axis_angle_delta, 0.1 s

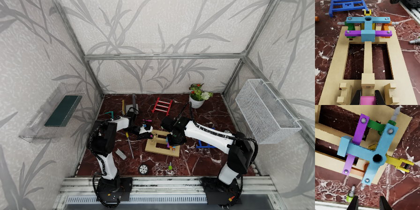R 204 -53 123, 8 1 -100, 19 -98 1, 26. L 276 101 72, -16 -85 -50, -98 18 0, 16. Camera -119 46 888, 64 1 -77, 0 -100 -1

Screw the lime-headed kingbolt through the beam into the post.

right position: -1.4 -0.2 1.0; rotation: -0.06 -0.22 0.97 25.8; gripper: 2.4
left position: 0.0 0.0 0.0; gripper: 0.9
